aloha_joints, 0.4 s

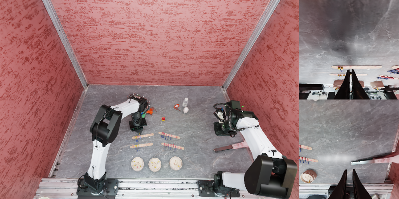R joints -8 76 59 -61 -3 -8, 255 -336 136, 21 0 -98, 0 -100 0, 13. L joints -27 123 89 -67 12 -41, 301 111 29, -26 -9 -96, 26 -96 2, 4. Camera -124 56 882, 63 -1 -77, 1 -100 1
[-0.473, 2.148, 1.558, -1.165, 0.207, -0.723, 0.05, -0.147, 1.334, 1.026, -1.065, -0.045, -0.136, 0.14]

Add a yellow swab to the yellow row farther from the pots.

[-0.467, 2.161, 1.531, -1.170, 0.216, -0.733, 0.00, -0.147, 1.334, 1.026, -1.065, -0.045, -0.136, 0.15]
